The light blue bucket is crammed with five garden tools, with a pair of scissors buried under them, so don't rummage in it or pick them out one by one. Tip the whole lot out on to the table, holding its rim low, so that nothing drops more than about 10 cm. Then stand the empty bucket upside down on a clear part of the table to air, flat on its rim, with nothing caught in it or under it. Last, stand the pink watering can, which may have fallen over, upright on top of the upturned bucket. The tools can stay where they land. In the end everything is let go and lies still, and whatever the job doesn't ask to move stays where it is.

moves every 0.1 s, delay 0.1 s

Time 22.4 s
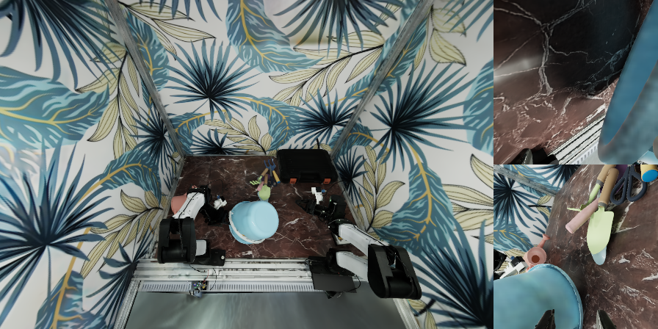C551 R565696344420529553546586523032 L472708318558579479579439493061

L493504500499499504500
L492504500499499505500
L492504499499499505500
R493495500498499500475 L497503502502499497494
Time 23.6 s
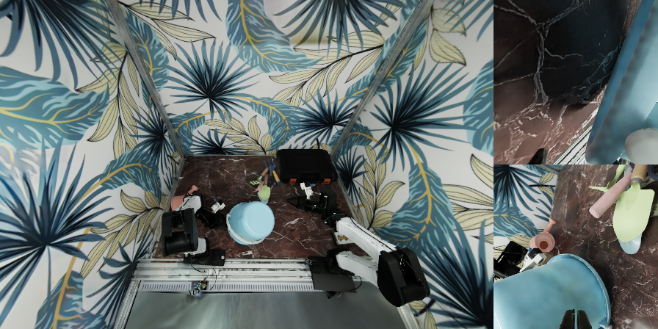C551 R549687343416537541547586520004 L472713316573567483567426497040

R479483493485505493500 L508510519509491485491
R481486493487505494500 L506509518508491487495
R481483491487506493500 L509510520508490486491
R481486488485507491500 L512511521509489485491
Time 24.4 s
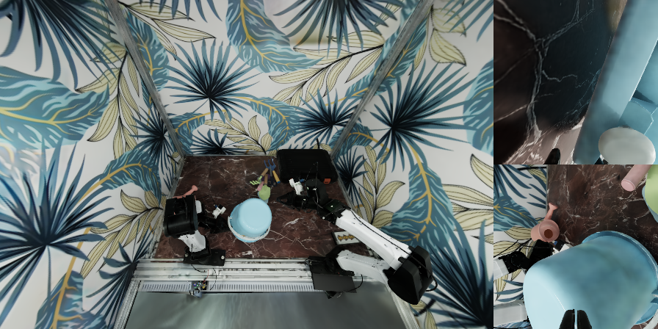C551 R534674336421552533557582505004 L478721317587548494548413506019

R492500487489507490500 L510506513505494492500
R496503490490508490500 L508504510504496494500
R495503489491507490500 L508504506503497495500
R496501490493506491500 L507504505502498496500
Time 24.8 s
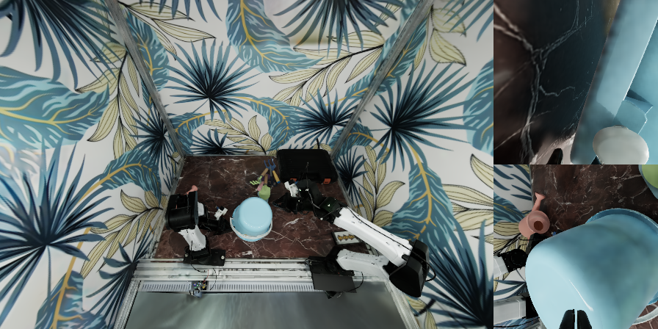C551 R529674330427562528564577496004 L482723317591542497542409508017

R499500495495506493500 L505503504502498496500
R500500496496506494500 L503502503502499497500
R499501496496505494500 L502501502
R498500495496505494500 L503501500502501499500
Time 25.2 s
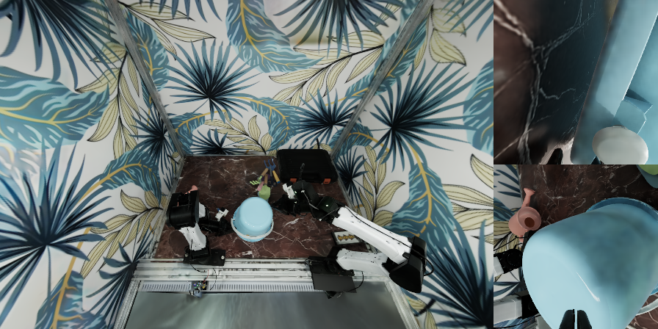C551 R527674328431567527568573493004 L483724316592540498540409510017

R497499495497504494500 L503501498501501499500
R497499495497504495500 L503502497500502499500
R499499497498504496500 L502501498
R501499500498504497500 L501501498
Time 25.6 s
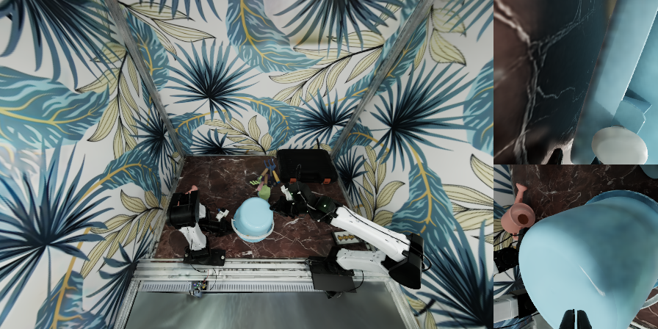C551 R526675325434570525571570490004 L484724315592539497539408510017

R502498502499504497500
R502497502499504498500
R501497502500503498500
R501497502500503498500
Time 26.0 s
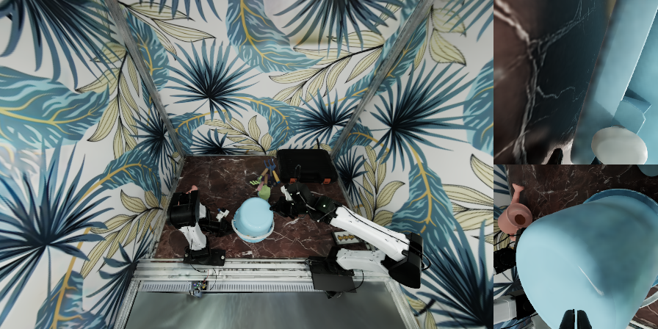C551 R526675326435571526571569489004 L484724315592539497539408510017

R501497501
R501499501
hold
hold
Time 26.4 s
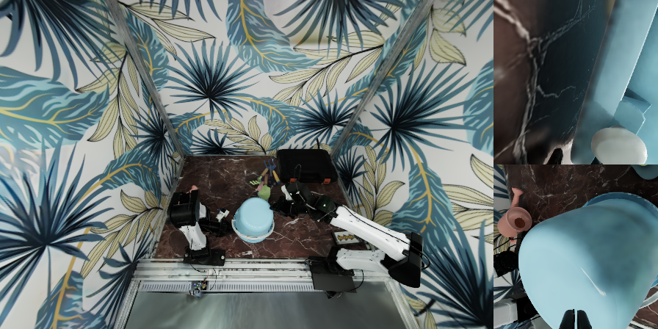C551 R526674326436572527572568488004 L484725315592538497538408510017

hold
hold
hold
R490499501 L499500500
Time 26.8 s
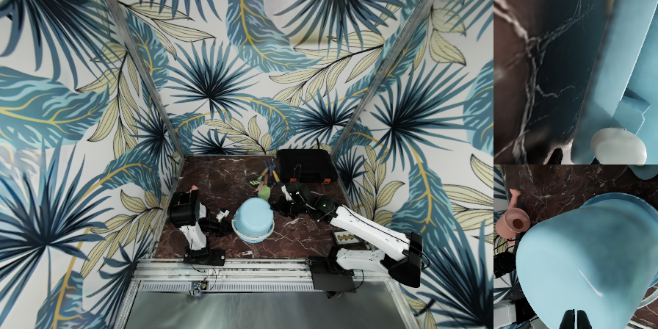C551 R526675326437572527572568487004 L484725315592538497538408509017

R481500503
R474504505 L498500501
R471507508 L497500501
R477509508501502502500 L496500501
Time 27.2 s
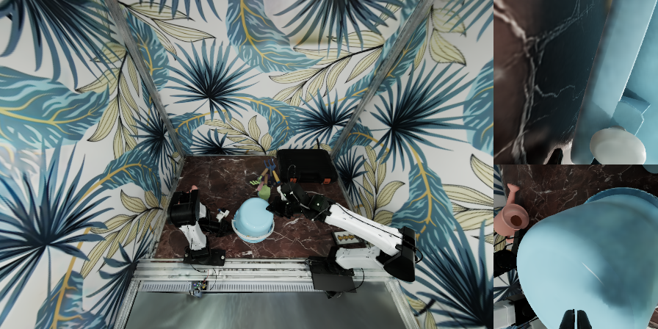C551 R521676326438574525574566487004 L484725315592538496538408508017

R481509508502502503500 L496500500
R489509507502502504500 L496500500
R494511505502501503500 L496500500
R498516503 L496500498
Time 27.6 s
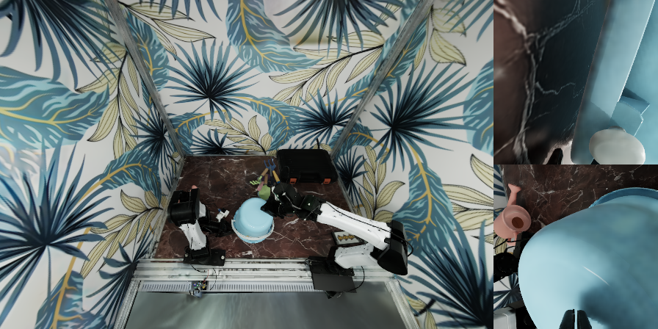C551 R516679327437573526573568487004 L484724314592538495538408508017

R500517502 L495499496500500501500
R501516501 L492497494500501500500
R502516499 L489495491501502500500
R503516498 L487494492
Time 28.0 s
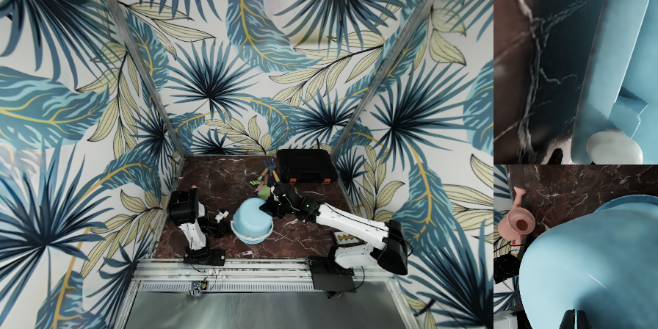C551 R514680328435570528570570489004 L482724313592538494539408509017

R505517498498500497500 L486493491
R505518498498500497500 L486493492
R506519497498500496500 L486492493
R506518497498500496500 L486492496500499499500
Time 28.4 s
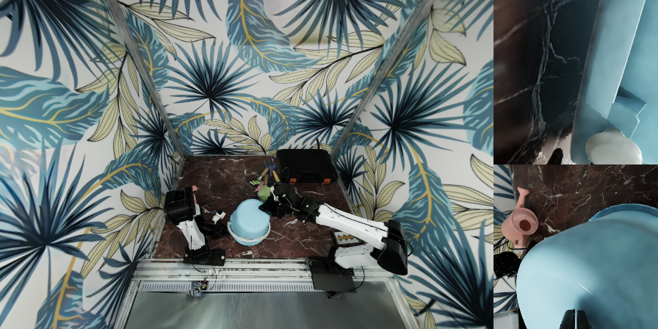C551 R514680329433569529569571489004 L477723310592539493539408508017

R507518497497500496500 L487491499500497499500
R507518497497500495500 L489490503500494498500
R507517497497500495500 L491489507500491498500
R507509497497500495500 L493488510501490498500
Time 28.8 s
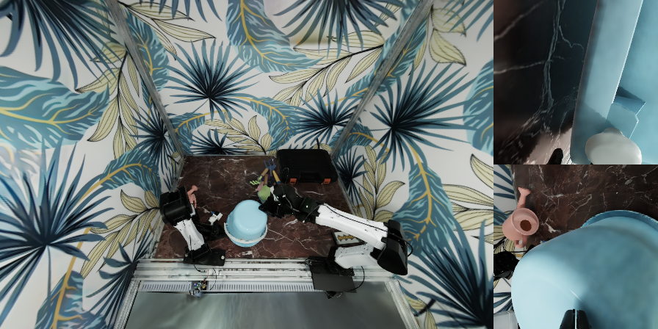C551 R513680329433569529569572489004 L474722309591540494540409509017

R508502497497500495500 L494488512501490498500
R513491496497500495500 L497489512502491498500
R517483495498500496500 L498490511501492498500
R517479495 L499491511501493497500
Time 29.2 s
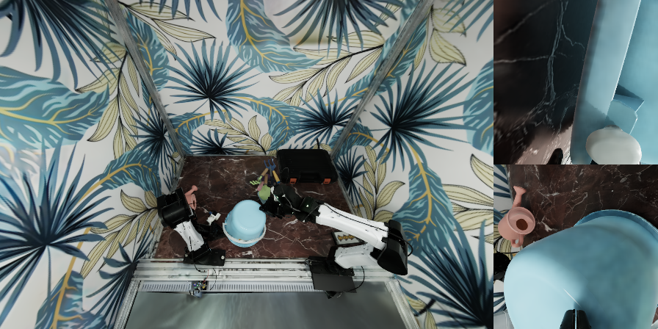C551 R515680328435571527571569488004 L472721309591541496541409509017

R517476498 L500491510500492496500
R514472502503500503500 L500491510499492496500
R511471504504499505500 L500491510499492496500
R508472503504498505500 L501492509499493496500
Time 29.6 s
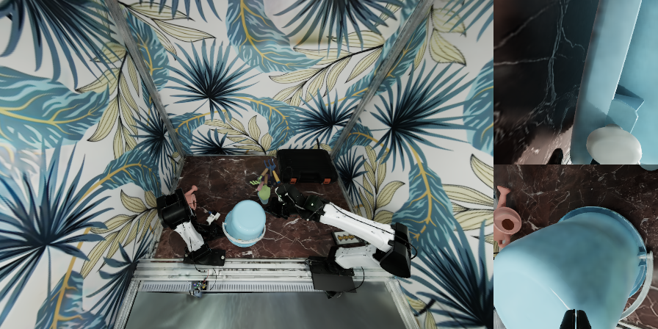C551 R521680327440576526575564484004 L472721309591542497542410508017

R505472502504498506500 L502492508499494496500
R504472502504497506500 L503493506499495496500
R504472502504497506500 L503494504499496497500
R504471503504498507500 L502496502499497498500
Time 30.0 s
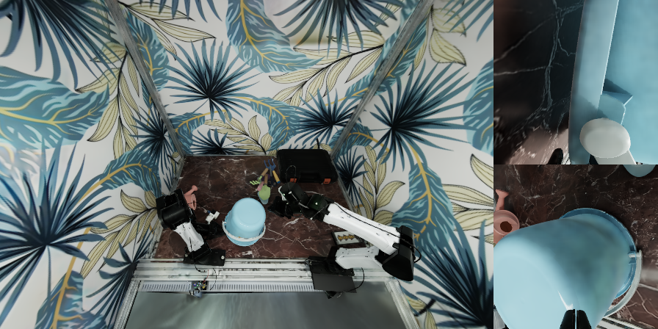C551 R524679327441577526576563484004 L472720311592540501540409509017

R501473502504498507500 L501498501
R498474501504497507500
R496476502504497507500
R495476502505498507500 L501500498
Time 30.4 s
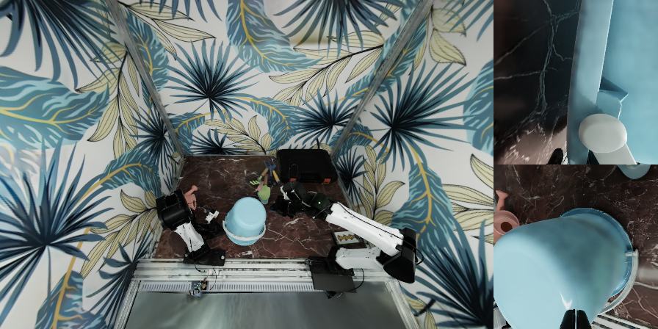C551 R526678327441577525576563484004 L472719312592539503538408511017

R495476503505498507500 L501500498
R495476503505498507500 L500500498
R495478503504498506500
R496485502503499504500
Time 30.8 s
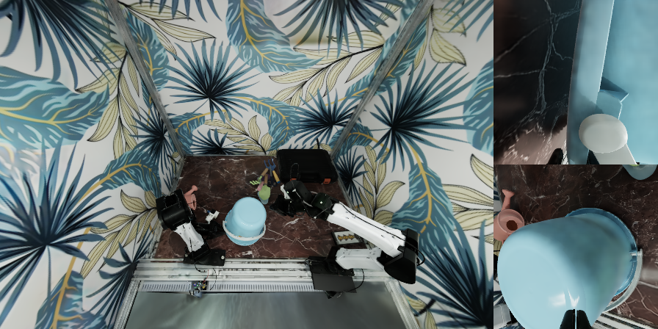C551 R526673327438574527573567486004 L472719312592539503538408511017

R497493502
hold
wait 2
R510506506500498501500 L500501499500501500492
R520511511499495502500 L500501499500501500492
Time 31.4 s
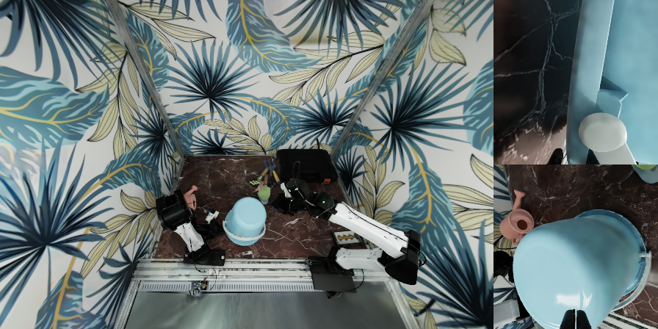C551 R525671328436572527572568488004 L472719312592539503538408511013

R529522514499493502500 L502503502500500500500
R531531509498490501500 L503504505500499500500
R522530502497488501500 L504505507500498500500
R518531500497487502500 L508508511501497500500
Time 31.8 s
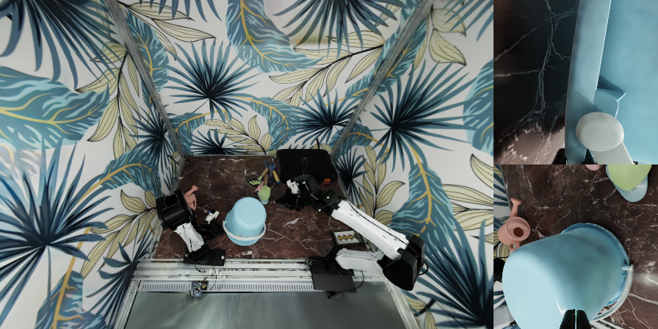C551 R535677335435571526571569488004 L473719312592538503538408512012

R516534500498487503500 L511510514501497500500
R515537498497488502500 L511510515502496500500
R513543497496488502500 L512510516502497500500
R509543496496487504500 L514509517502497500500
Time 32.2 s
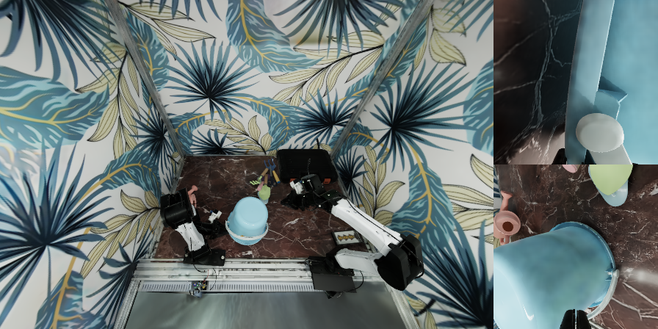C551 R542685337432570520570571492004 L476721313593538502537408514011

R507540496496488504500 L514508517503498500500
R504543493496487505500 L515507516503498499500
R500543491497486506500 L516507515503499499500
R499541490496487505500 L514506514504499499500
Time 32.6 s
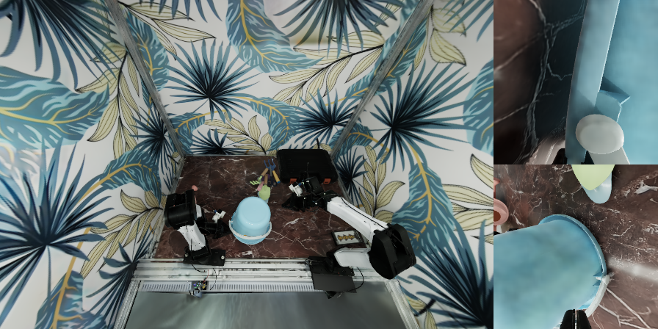C551 R545699338428568510568573498004 L482723314593538500537408514011

R496539487496488505500 L513505512504500499500
R493533487497489505500 L510504510504500500500
R493531485497490505500 L509504508504501500500
R494527486496491504500 L508503506504502500500
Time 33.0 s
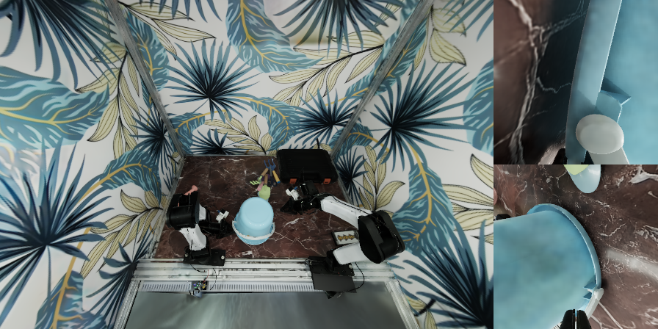C551 R544708337425566502566575502004 L485724314593537499537408514011

R495521487496493504500 L506503506504502500500
R495518486496494503500 L505502505503502500500
R496516484495495503500 L504502504503501500500
R497517484494496502500 L504502503503501500500
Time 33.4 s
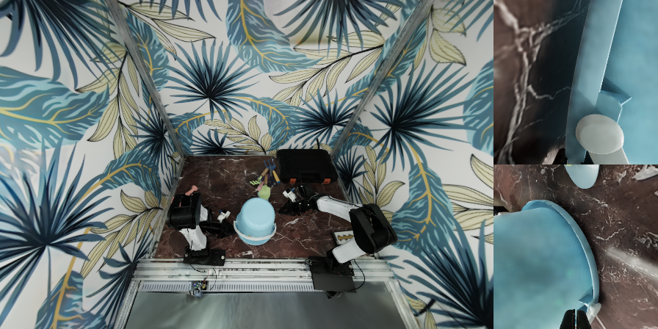C551 R543713337423564499564577507004 L486725314593537497537408513011

R496517483494496502500 L504502502503502500500
R496517482493495501500 L504502502503502501500
R496517481493495501500 L503502502504502501500
R496516482493495501500 L503502502504502501500
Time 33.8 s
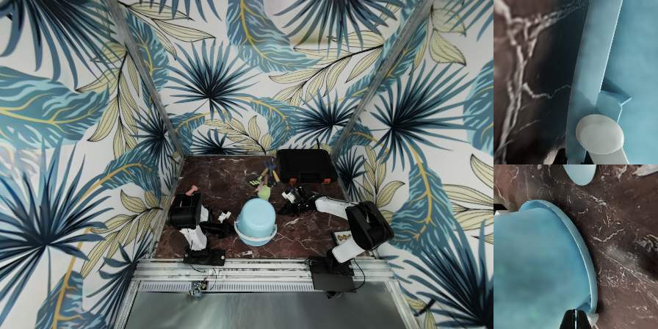C551 R542716336423563496563577508004 L487725313593537496537408513011

R497513483494496501500 L502502503504502501500
R498510483494497501500 L502502503503501501500
R499509483494498500500 L502502504503501501500
R499509483493498500500 L502502504504501501500
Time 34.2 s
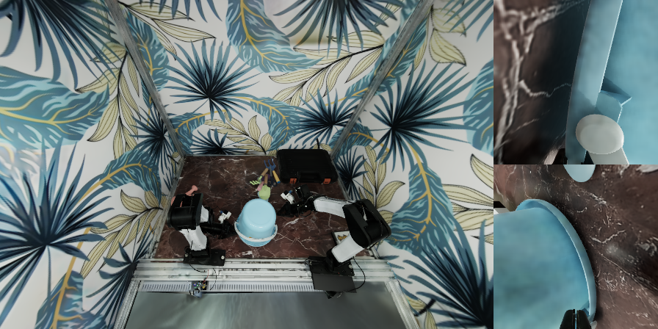C551 R541717336422563496562578509004 L487725313593537496537408513011

R500508484493498500500 L502502504504501501500
R500508484493498500500 L501502504503501501500
R500507486493498500500 L500502504
R500506489494499500500 L500501503
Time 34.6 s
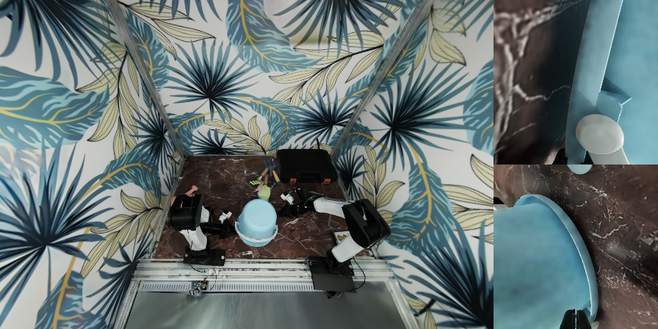C551 R541718334422562494562578508004 L488725313593537496537408512011

R501503493496500500500 L500501503
R501501496 L500501503
L500501503
L500501503
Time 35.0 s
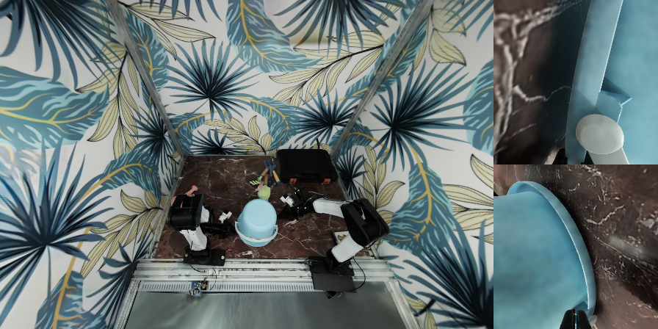C551 R541719331422562490562578506004 L488725313593537496537408512011

L499501503
L499501503
L499501503
L499501502
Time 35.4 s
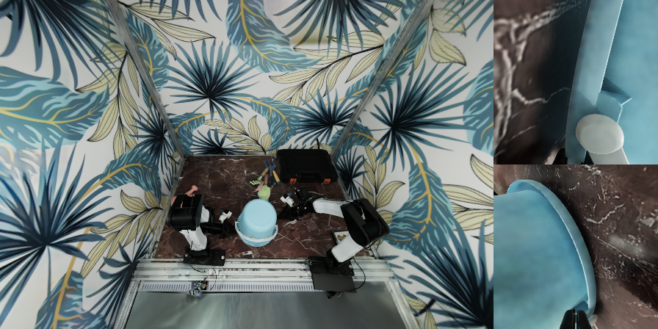C551 R541719331422562490562578505004 L488725314593537496537408510011

hold
hold
hold
hold
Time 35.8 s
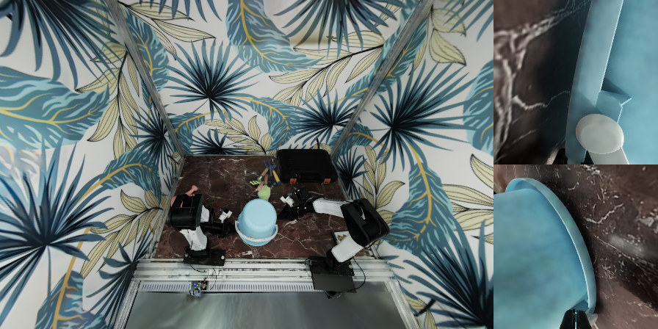C551 R541719331422562490562578505004 L488725314593537496538408510011

R494503502
R488508502
R486512501
R488516501
R493517503
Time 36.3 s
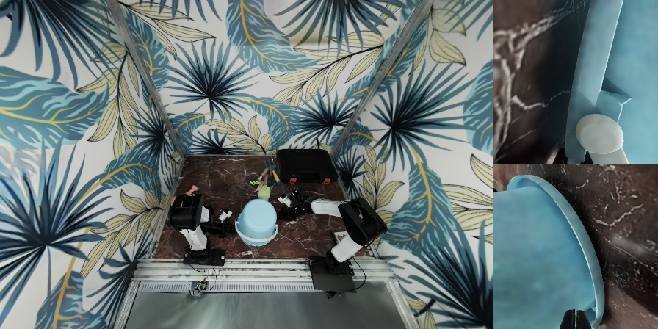C551 R537721330422561489561579505004 L488725314593537496538408509011

R496516505
R498516506502501498500
R500515505502501498500
R501514505503501498500
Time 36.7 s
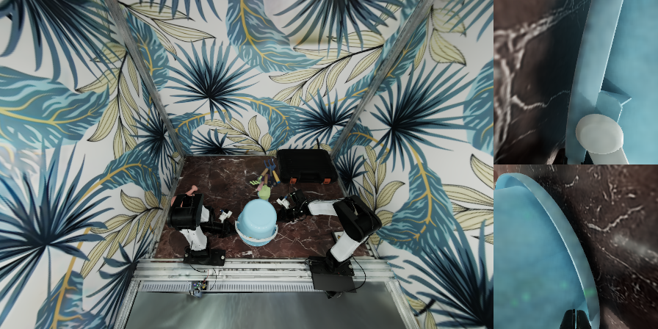C551 R536724330421561488561579504004 L488725314593537496538408509011

R502512505503501498500
R502511504502501498500 L497500492500501500500
R503510504501501497500 L495500485501503500500
R503510503501501497500 L491499481501503500500
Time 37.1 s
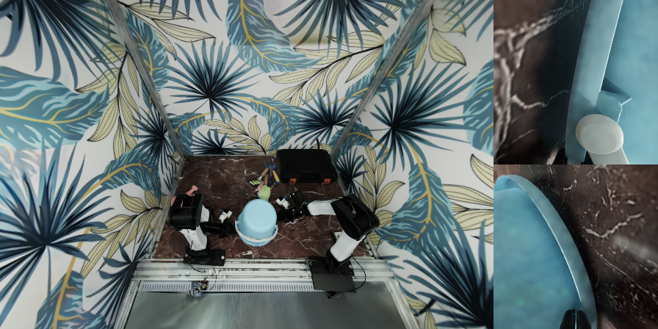C551 R535724330420559489559581506004 L488725314593537496537408508011

R505511504501502496500 L489499478500504500500
R505512504501502495500 L488498477498504500500
R504509503501502496500 L489497478498504500500
R502504503 L491496480496503501500
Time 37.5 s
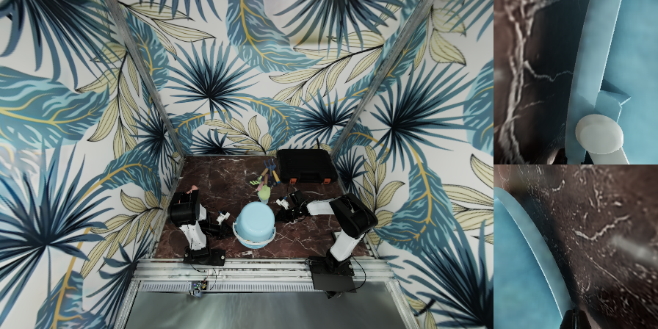C551 R536727331422562489561579505004 L484725311593536496536407505011

R501500502 L492496484496502501500
R500498502 L493496489497501500500
R499498500 L492496494497500500500
L495496496
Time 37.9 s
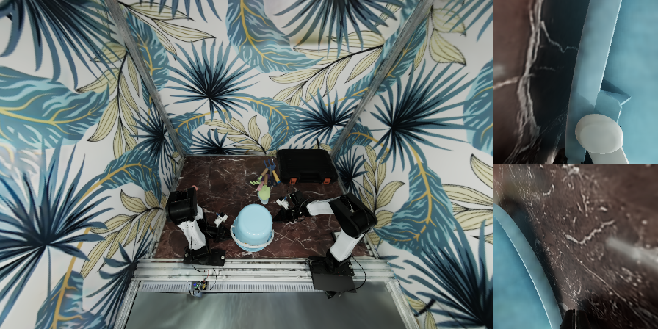C551 R537728331423563491563578505004 L481725308593537495538408507011

R499498500 L495495499498499500500
L495494500498498499500
L496494500497498499500
L498495500497498499500
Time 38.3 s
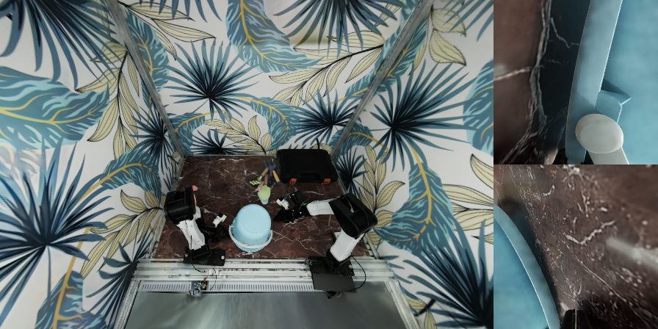C551 R537728331423563491563578506004 L480725308592538495538408507011

L500495500498499498500
L501495499498498498500
L501495499497498498500
L501495499497498498500
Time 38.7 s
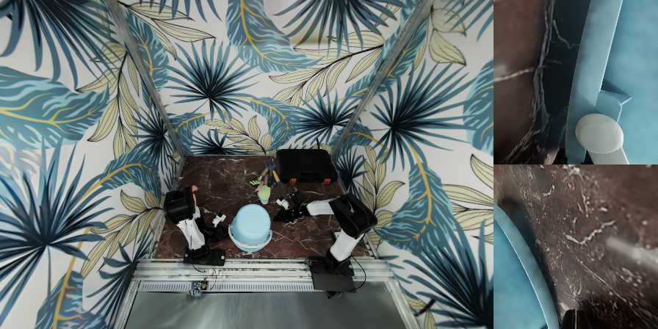C551 R537728331423563491563578506004 L479725308592538495539408507011

L501495499497498498500
L501495500498498498500
L501495500
L502496501
